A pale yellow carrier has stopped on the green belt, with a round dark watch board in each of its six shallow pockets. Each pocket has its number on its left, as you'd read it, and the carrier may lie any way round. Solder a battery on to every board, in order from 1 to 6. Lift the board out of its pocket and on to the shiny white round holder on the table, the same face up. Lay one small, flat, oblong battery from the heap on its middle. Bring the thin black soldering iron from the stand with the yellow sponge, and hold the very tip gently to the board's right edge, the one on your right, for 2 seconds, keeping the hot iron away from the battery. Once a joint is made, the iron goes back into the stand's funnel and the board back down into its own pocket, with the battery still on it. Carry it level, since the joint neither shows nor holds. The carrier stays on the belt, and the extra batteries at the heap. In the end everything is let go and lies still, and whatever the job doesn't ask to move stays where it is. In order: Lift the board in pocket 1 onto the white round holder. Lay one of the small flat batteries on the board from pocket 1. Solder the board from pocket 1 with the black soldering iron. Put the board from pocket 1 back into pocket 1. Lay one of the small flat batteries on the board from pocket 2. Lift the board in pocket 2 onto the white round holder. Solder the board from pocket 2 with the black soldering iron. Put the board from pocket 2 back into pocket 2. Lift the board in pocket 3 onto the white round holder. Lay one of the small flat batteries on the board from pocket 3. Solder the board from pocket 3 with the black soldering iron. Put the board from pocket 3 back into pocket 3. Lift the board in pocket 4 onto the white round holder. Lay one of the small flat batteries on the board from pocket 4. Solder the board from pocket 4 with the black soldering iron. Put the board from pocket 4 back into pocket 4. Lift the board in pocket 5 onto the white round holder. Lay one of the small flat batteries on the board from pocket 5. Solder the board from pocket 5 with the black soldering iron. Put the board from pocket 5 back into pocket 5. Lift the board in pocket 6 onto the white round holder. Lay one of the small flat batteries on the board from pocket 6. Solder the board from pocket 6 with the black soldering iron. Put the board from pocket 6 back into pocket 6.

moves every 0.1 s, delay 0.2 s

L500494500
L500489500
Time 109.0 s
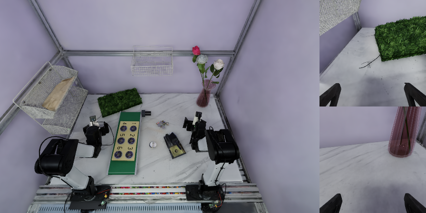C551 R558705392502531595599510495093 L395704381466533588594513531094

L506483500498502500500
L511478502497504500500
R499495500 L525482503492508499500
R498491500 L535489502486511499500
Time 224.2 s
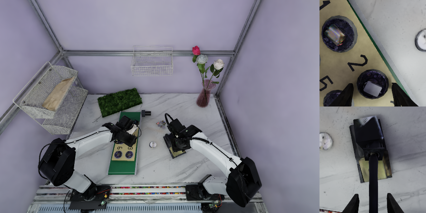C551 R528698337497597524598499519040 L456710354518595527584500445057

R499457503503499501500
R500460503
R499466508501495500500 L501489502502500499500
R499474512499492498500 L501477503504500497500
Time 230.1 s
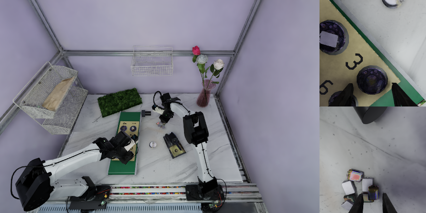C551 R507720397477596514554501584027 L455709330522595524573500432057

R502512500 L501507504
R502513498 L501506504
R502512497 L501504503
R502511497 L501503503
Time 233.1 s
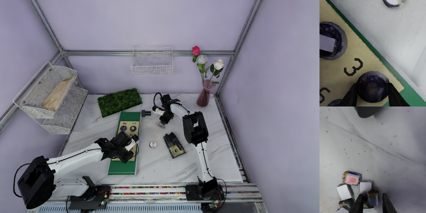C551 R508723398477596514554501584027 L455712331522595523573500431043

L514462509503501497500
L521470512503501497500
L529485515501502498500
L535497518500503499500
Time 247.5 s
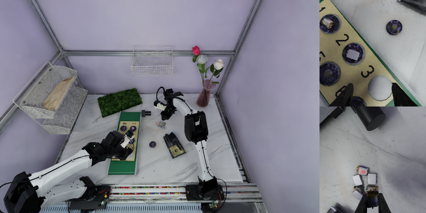C551 R507715396467594502555517582016 L455702337535584542576501435057

R480461474512522500500
R484469482511521501500
R487478482509523500500
R488483480507525499500
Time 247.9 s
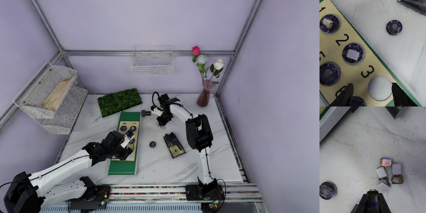C551 R502710382472596508565513575016 L455702337535584542576501435057

R492484481506523499500
R488482478507523500500
R488483476508524500500
R491485479507522500500
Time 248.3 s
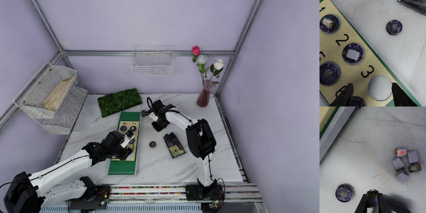C551 R497709372478596515578508562016 L455702337535584542576501435057

R489487477507523500500
R489489477508525500500
R494490483507522500500
R494493484507520501500
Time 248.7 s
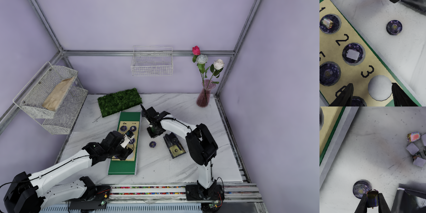C551 R492709362484597520588504548016 L455702337535584542576501435057

R496496488507520501500
R500495494506516501500
R500500498506511502500
R501503504505508502500
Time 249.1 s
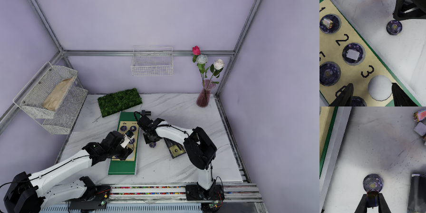C551 R488711354491597523594500534016 L455702337535584542576501435057

R503508505505507501500
R501507505505505501500
R501506505504504501500
R501508505503503500500
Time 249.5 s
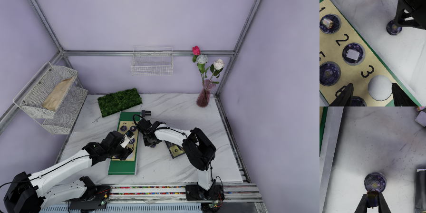C551 R488714352492596525596500528016 L455702337535584542576501435057

R502508505503502500500
R503509505503502499500
R504509504502502499500
R503506505502502499500
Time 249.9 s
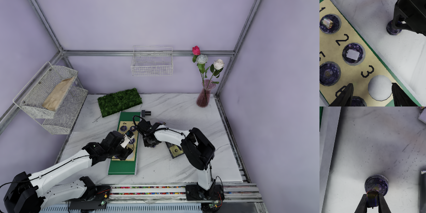C551 R488716352492596526596500527016 L455702337535584542576501435057

R503505504502502499500
R503504504502502499500
R503503504502502499500
R504502504503502499500
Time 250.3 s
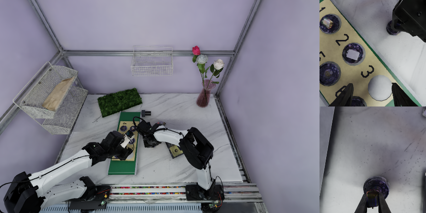C551 R488718352493597525596500527016 L455702337535584542576501435057

R503500504503502500500
R503499504503502500500
R503499504503502500500
R503499504503502500500
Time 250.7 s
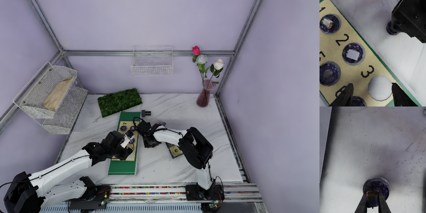C551 R488719352494597525596499527016 L455702337535584542576501435057

R503498503
R502497503
R501496502
R500496502
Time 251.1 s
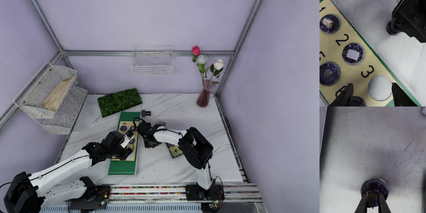C551 R489720353495596526597498526016 L455702337535584542576501435057

R500496501
R500496501
R500496501
R500498500
R500500500499500500500
R500502499
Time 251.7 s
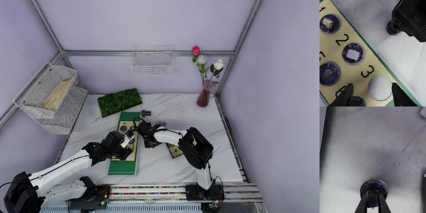C551 R489720353495596528597498525016 L455702337535584542576501435057

R501504499
R500504499
R501504499
R500504499499499499515
R500504499499499499515
R500504499499499499510
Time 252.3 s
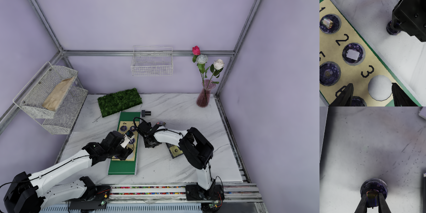C551 R489719353494596528597498525018 L455702337535584542576501435057

R501504499
R501504499
R500504499
R499492500500500500500
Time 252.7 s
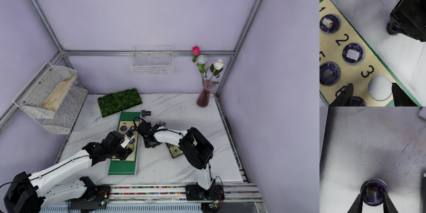C551 R489719353494596528597498525030 L455702337535584542576501435057

R498481501501500501500
R501460500502500503500
R502439500503500505500
R516432496504501505521
R529435490503501504521
R547449482501501501512
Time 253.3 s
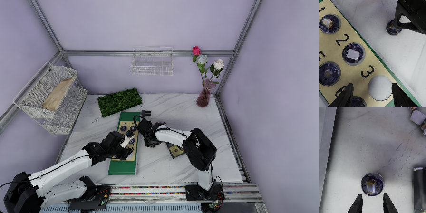C551 R490711353493595529597500525034 L455702337535584542576501435057

R559460476498501498500
R564466471497501496500
R562466470497500497500
R557468471497500498500
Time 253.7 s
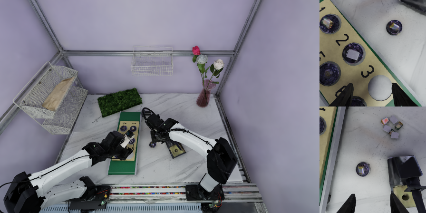C551 R502693350489593534598503522050 L455702337535584542576501435057

R553471472496499498500
R544479475495498497500
R534487478495498496500
R521493482495497497500
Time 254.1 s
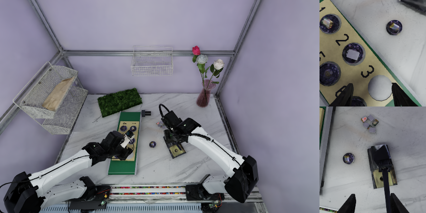C551 R520680344491593536598503518050 L455702337535584542576501435057

R512502487495497498500
R508508491496497499500
R506511493496498499500
R503511494497498500500
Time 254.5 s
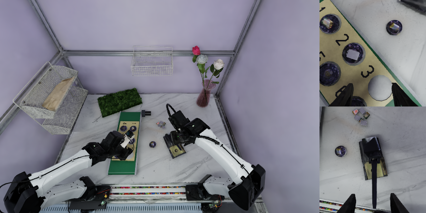C551 R527679340494594533598500518050 L455702337535584542576501435057

R500508497498498501500
R498507499
R497507501499499501500
R497505501
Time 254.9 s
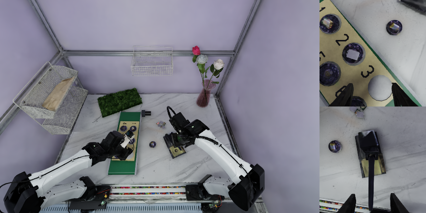C551 R529683339496595530598498519050 L455702337535584542576501435057

R496504501
R497505501498499500500
R497505501
R497504500
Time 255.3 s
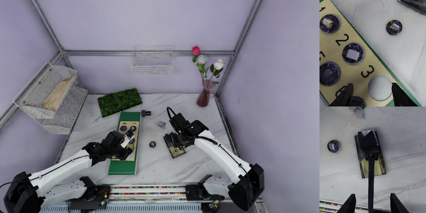C551 R529684339496595529598498519050 L455702337535584542576501435057

R497501500
R497500500
R498500500
R497500500
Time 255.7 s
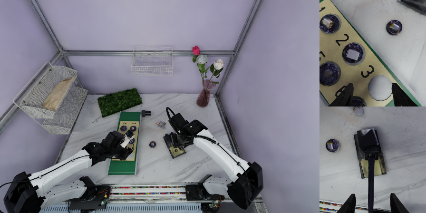C551 R529685339497596528598498519050 L455702337535584542576501435057

R497500500
R498500500
hold
hold
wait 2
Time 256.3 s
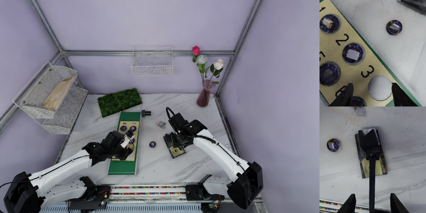C551 R528685339496596528598499520050 L455702337535584542576501435057

R499505502501500501500
R497510503
R496523506501500503500
R495530507502500504500
R494527508502500504500
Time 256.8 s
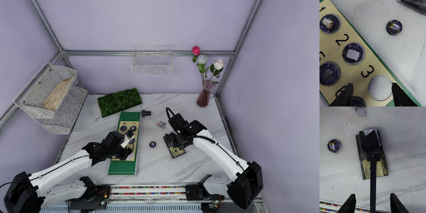C551 R527687339495596528598499520050 L455702337535584542576501435057

R494522508503500503500
R494516508504500503500
R496517505503500502500
R498512503
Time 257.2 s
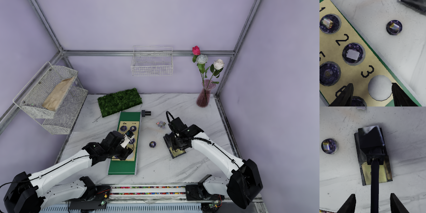C551 R527696340493596528598501520050 L455702337535584542576501435057

R499505500501500500500
R501499497
R503498494499501498500
R505498493
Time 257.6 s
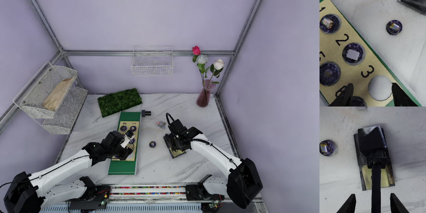C551 R526699341492595529598502520050 L455702337535584542576501435057

R506496490498501497478
R507494489499501497478
R506493490499501497488
R505493494
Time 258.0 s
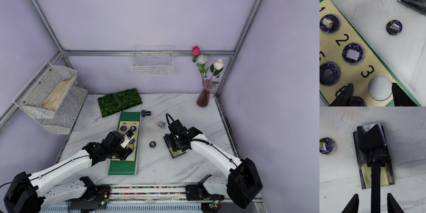C551 R527700339493596528598501521035 L455702337535584542576501435057

R504494497501502498500
R503494498501502499500
R503493499502502499500
R503493499
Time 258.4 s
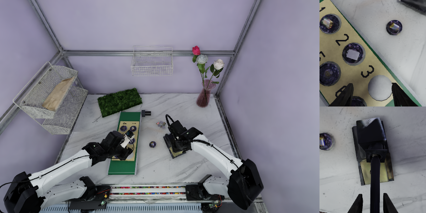C551 R527699338494596526598500521029 L455702337535584542576501435057

R502494500
R501495501
R501497501
hold
